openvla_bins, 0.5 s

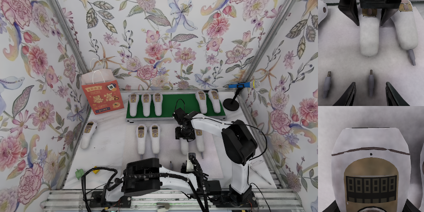R 152 194 943, 0 53 85, 100 1 -1, 66. L 155 313 813, 1 -23 97, 100 0 -1, 45. Camera 875, -1 -64 -76

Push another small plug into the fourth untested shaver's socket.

119 113 128 142 120 135 92 128 132 136 127 128 128 118
